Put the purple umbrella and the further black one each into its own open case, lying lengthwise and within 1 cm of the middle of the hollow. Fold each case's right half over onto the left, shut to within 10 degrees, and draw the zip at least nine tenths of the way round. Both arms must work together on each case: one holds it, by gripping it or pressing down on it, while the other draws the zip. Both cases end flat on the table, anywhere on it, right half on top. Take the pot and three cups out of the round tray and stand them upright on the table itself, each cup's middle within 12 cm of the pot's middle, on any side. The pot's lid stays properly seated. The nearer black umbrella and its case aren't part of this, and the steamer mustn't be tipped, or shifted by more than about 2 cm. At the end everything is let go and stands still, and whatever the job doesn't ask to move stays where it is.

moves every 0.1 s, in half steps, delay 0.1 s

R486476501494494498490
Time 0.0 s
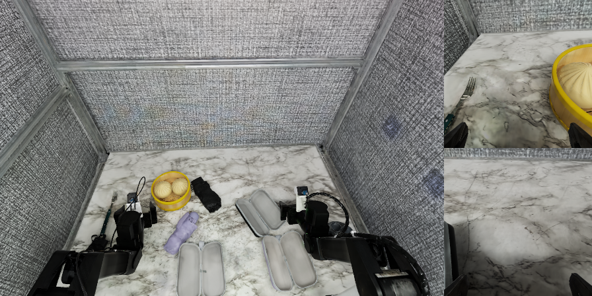C546 R573700369489546588599500513093 L419693361474534590596513524093

R474452503486488495490
R456442508484486493494
R439444511484484493500
R424486504478484493500
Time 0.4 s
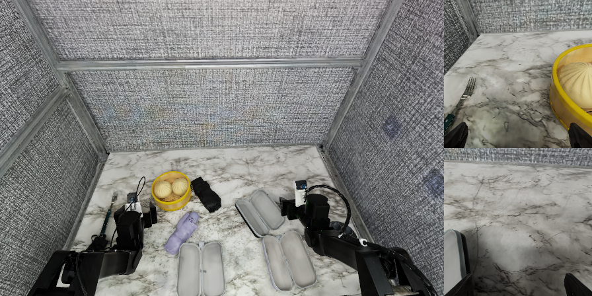C546 R569692371485548587598499517083 L419693361474534590596513524093

R420516498472486491500
R434518501478492493500
R434516507480494493500
R431510513482496493500
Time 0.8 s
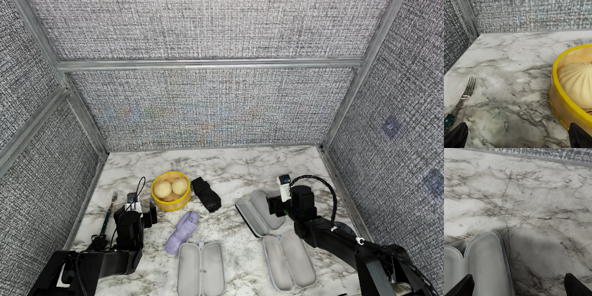C546 R555692371479557580596497528083 L419693361474534590596513524093

R419506516482494493500
R441500513488496495500
R443504511486498495500
R439506511484498495500
